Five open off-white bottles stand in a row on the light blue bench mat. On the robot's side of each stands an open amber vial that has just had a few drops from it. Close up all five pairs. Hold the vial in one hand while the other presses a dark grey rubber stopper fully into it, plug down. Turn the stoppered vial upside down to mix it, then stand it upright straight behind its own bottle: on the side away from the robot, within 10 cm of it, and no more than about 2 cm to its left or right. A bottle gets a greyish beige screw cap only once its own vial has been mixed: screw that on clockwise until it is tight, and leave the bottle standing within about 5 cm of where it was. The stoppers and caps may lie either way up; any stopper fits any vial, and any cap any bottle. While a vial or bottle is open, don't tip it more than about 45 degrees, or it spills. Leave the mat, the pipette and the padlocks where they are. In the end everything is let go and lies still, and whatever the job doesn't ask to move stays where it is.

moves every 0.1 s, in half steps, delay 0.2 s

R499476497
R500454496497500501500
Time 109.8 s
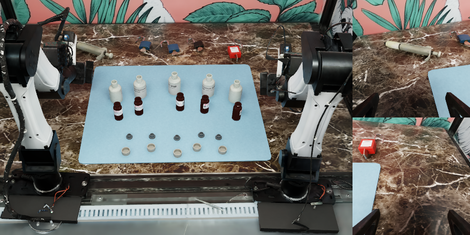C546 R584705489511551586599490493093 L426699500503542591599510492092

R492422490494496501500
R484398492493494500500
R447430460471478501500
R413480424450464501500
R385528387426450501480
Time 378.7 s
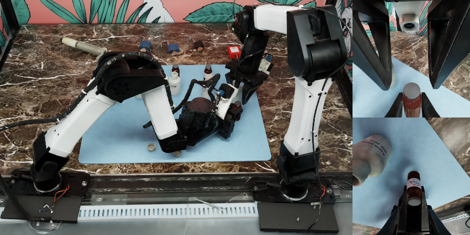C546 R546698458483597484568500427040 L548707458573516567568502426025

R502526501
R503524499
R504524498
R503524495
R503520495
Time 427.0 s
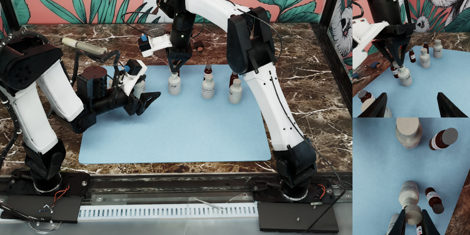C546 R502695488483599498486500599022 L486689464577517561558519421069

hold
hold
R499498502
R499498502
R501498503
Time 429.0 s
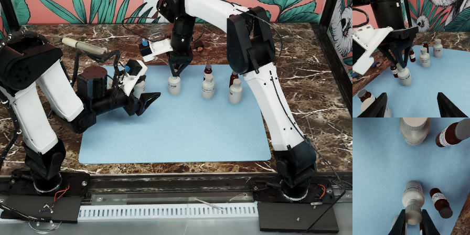C546 R502698487485599496486502599022 L486690464577518561558519421069

hold
hold
hold
R504518498497530498490
R507534493494560494490
R509544489492584490490
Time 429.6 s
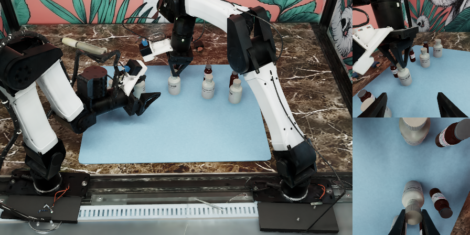C546 R502698487485599497487501599022 L486690464577518561558519421069

R511552486489598488490
R512554484488604485490
R515558481486608484490
R514558478486610484490
R512558477486612484490
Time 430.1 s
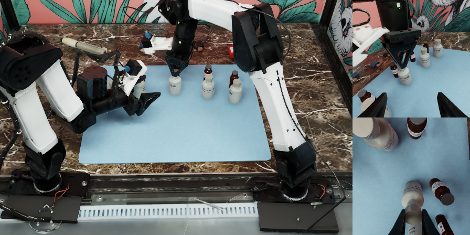C546 R503698487484599506535500594022 L486690464577518561558519421069

R512558477486612484490
R511556476486612484490
R509554478488612485490
R508550479488612485490
R511550479488612485490
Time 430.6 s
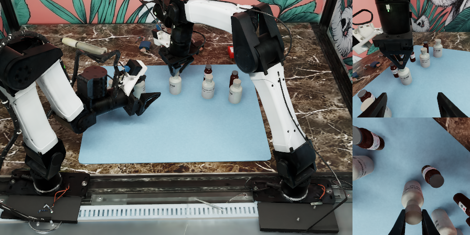C546 R503698487491599514585500553022 L486690464577518561558519421069

R511548479486612484490
R506546483489610488490
R500544486492610490490
R495524492496580495490
R491504499503550499490
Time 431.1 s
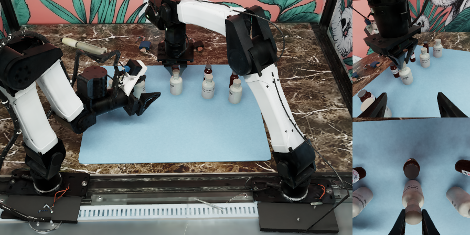C546 R503698487502599515599499490022 L486690464577518561558519421069

R493504500501526498490
R494504501502512497490
R495506504502506497490
R496510502500504496490
R496510502
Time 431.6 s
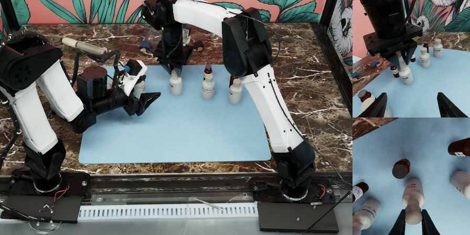C546 R503698486505599514593500463022 L486690464577518561558519421069

R496510502
R498510503
R501512503
R503510502
R502506501
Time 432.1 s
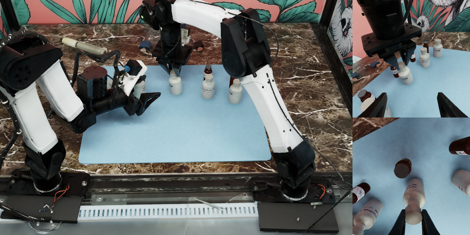C546 R502698487506599515593500462022 L486690464577518561558519421069

R500504500
R498504499
R498504499
R498504499
hold
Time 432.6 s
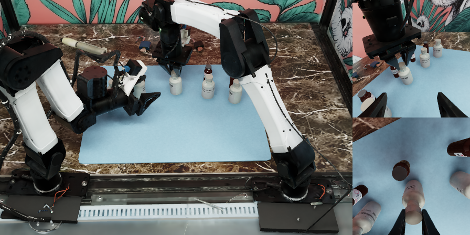C546 R503699487508599515592499462022 L486690464577518561558519421069

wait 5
R502502501
R504502505
R505502503500502500519
R504502505500502500519
R504502505500502500517
R505496503
R504490505
R504486505
R503488507502460504500
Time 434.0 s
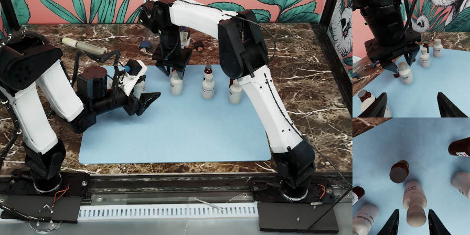C546 R503701487509599514592497462040 L486690464577518561558519421069

R501488506502420504500
R501486503502386504500
R498470511505370508500
R495462516508362510500
R495464516508358510500
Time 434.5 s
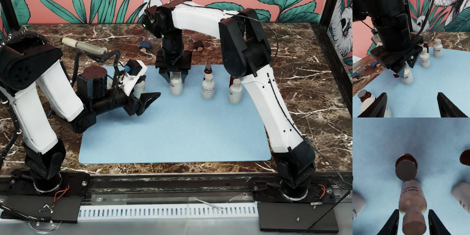C546 R504704485505599511600495496040 L486690464577518561558519421069

R494468510507394507500
R493468507507432507500
R494468506507464507500
R495468504507480507500
R498468503507488507500
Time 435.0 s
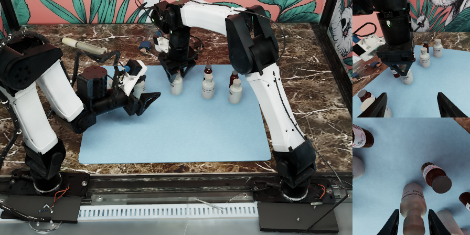C546 R504703487495599510583498555040 L486690464577518561558519421069

R498468503507494507500
R500472504506496506500
R500480504504500505500
R501494503
hold
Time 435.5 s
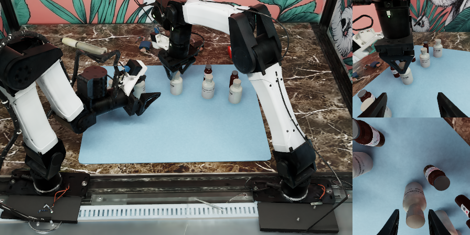C546 R503700487492599512579499561040 L486690464577518561558519421069

R501504498
R501504498
hold
hold
hold
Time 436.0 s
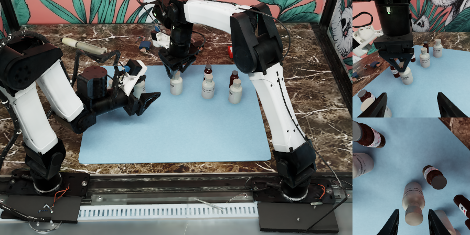C546 R503699487491599512579499561040 L486690464577518561558519421069

hold
R503500499
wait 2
R502498501500502500461
R502498501500502500461
R502498501500500500479
R500498500500500500479
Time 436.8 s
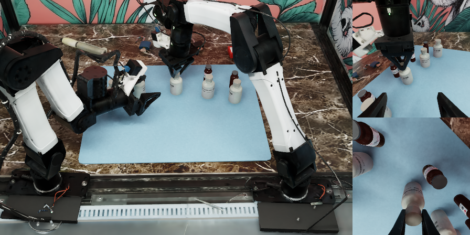C546 R503700487491599512579499561022 L486690464577518561558519421069

R500498500500500500479
R504514493495530497490
R507530488493560493490
R510536485492584490490
R513540482490596486490
R513544480490602482490
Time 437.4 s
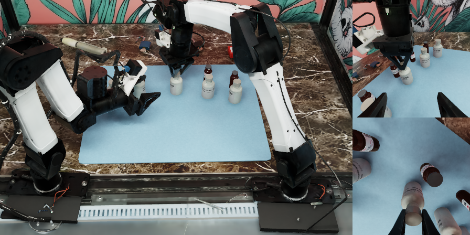C546 R504700487492599513588501547022 L486690464577518561558519421069

R514546478490604479490
R510546485491606480490
R506544487494608484490
R502512497499578490490
R499482502505548496490
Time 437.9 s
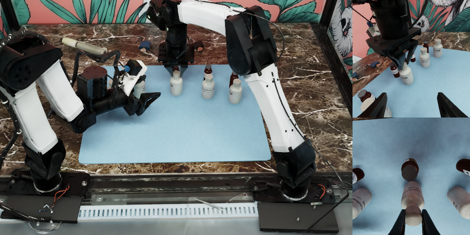C546 R504700487502599513599500488022 L486690464577518561558519421069

R501478503506524494490
R502480501504512493490
R504494498501506491490
R505502496499502490490
R503508495499500490490
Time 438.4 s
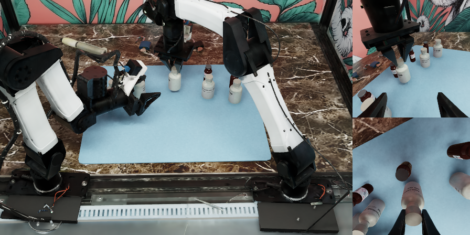C546 R503695488503599514592502461022 L486690464577518561558519421069

R502512497501498491490
R501512498501498491490
R501512498501498491490
R501512498501498491490
R500512500500498493490
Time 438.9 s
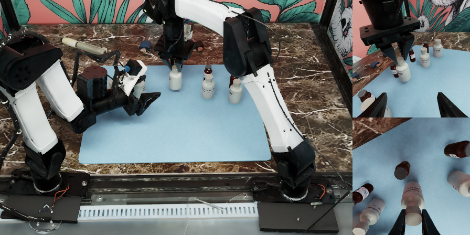C546 R503695488504599514592502460022 L486690464577518561558519421069

R502512501
R502510501
R502504501
hold
hold
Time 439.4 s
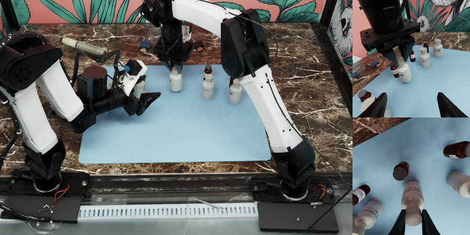C546 R503696488508599515592499461022 L486690464577518561558519421069

hold
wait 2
R471466501501490524490
R443430500503478547490
R455414469503450563490 L518494513
R476396440504428571490 L534488529
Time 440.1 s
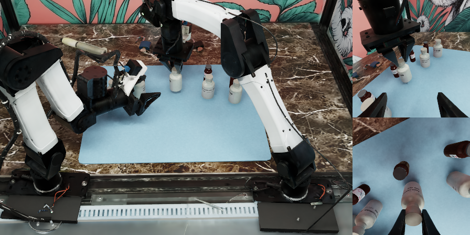C546 R502696487506599514593500463022 L486690464577518561558519421069

R507402429509422565490 L555494544
R510414443517424558490 L565508555
R494442465518438550490 L552522545495498504500
R481464474516448541490 L539516536
R473472490513466532490 L521504523
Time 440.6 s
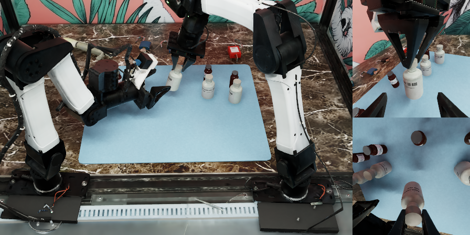C546 R505684475473596508596527496022 L494689469578517560557519420069

R477472495510478525490 L512504515
R481468500510488521490 L506506509
R487468499510492518490 L506506509
R491470499508494517490 L506506509
R492470497506494516490 L506506509
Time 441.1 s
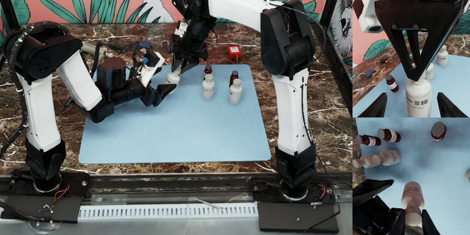C546 R503684473463593505592536512022 L497689472577517561558520421069

R493472500506496513490 L506508506
R494482501504498509490 L502506504
R496494500 L502504501
R498504499
R500506500
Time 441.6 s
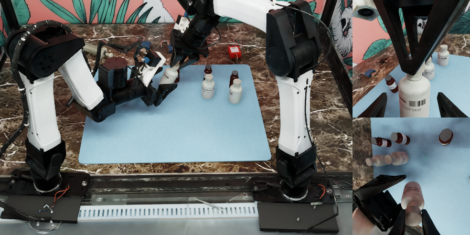C546 R502680473457590507589542516022 L498690473577518561558519421069

R502504501
R502504501
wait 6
L500500500500500500460
L500500500500500500460
L500500500500500500460
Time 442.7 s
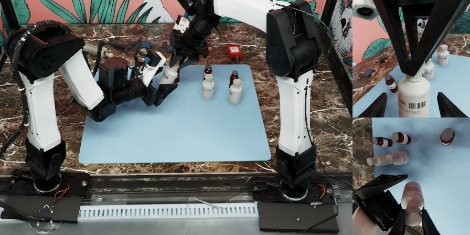C546 R502680473456589507589543516022 L498690473577518561558519421061

L499500502500500500463
L499500502500500500463
L499500502502500501463
R503504499493514496490
R504504498485526493490
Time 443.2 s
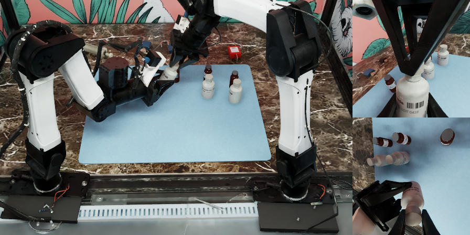C546 R502680473456589507589543516022 L498690473577519561558519421037

R507506493471556489490
R511508490459580483490
R510508488448602481490
R511508486440616479490
R507506488437628479490
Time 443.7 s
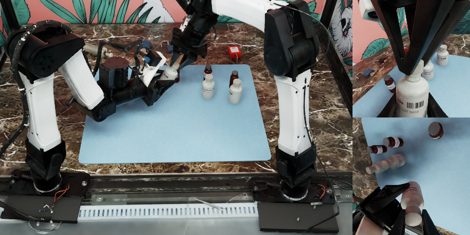C546 R502680473460591506591540490022 L498690472578519560558518420037

R502506494436638481490 L495500504
R498502499443632485490 L495500504
R494500501449628487490 L496500502
R496502502463598491490 L496500502
R497502498475566494490
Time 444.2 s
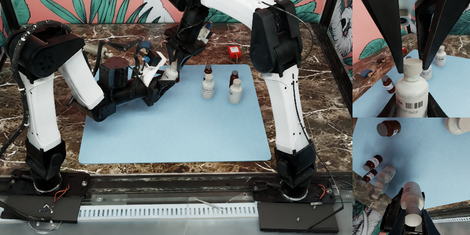C546 R502680473471596498567518428022 L499690472578518559557517419037

R498502496486542496490
R498502499489530495490
R498502499492524495490
R498502499493522496490
R498502499495520497490
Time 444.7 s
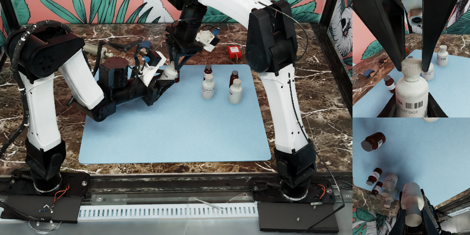C546 R502680474473596496546509411022 L498690473578518560558518420037

R498504499494518498490
R498502499496516500490
R498502499496512500490
R498502499496510500490
hold
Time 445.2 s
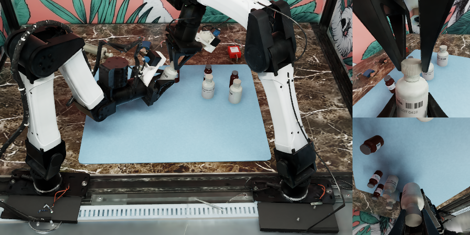C546 R502680474474596496541507409022 L498690473578518560558518420037

hold
hold
hold
hold
hold
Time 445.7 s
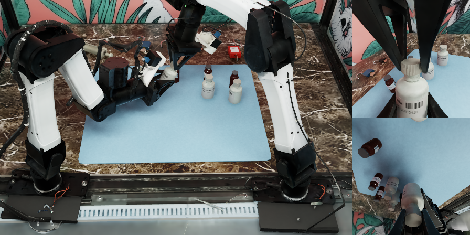C546 R502680473474597496535505407022 L498690473578519560558518420037

L501500498500500500533
L501500498500500500533
R500498500502494501490 L501500498498502499529
R501498498504488500490 L504498493493504493500
R503496499504486500490 L506498494491504492500
R503498499504488500490 L506498494491504492500
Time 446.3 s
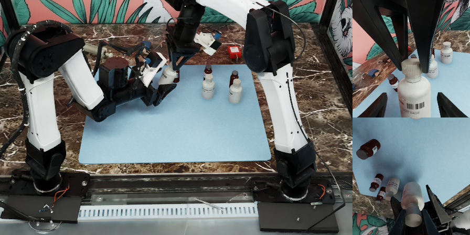C546 R502680474474596495531504405022 L497690474576519563558524422069

R503498499504490500490 L506496494493504493500
R511512516514474485490 L482496479493504496500
R520526532524458470490 L459494464494502498500
R520542551533428455490 L443488466487494506500
R517558558538406444490 L441480481479488510500
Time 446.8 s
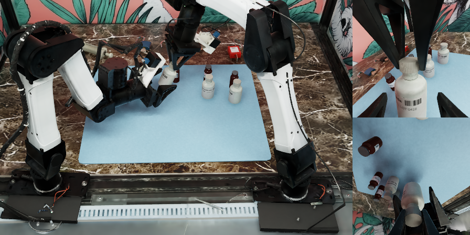C546 R502681475475597497540507408022 L497691471577520561557519420069

R510558556534398443490 L442482494471482515500
R505550553529400450490 L437504495462478523500
R509544539521422459490 L432520502449474532488
R516546527514444466490 L428520509444468536488
R517544518511466476490 L425516509440464538483
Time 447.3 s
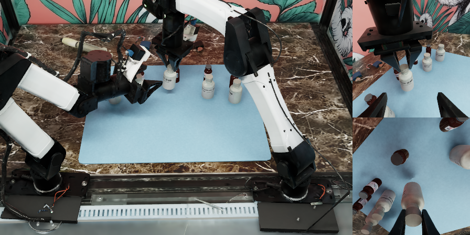C546 R500691484498600509583507444022 L486682466573527563562513422067

R516548512506480483490 L420520504437464540490
R512538507506490487490 L414522498435462542495
R507522507505496492490 L407518493435462542500
R505510508507498493490 L423514491447468535500
R506506506506500494490 L436516493457474530500
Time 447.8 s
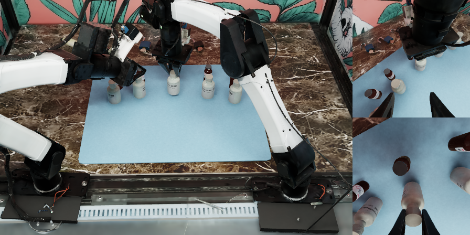C546 R502698486505599512592499462022 L476677469554557562574503433049

R507506504504500493490 L456526491472482522500
R508506503504500493490 L469522492480488516500
R507506500503500495490 L478514498491492511500
R506504499 L485504505495494508500
L489498510498494506500
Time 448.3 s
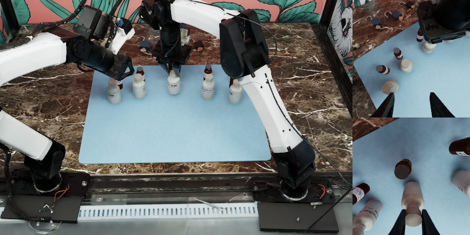C546 R502698487507599514593499462022 L468678467540574554581499441049

R501494503 L491496511498494506500
R502494501 L491496511500496504500
R502494501 L493498507
R502494501 L496500502
R502494501
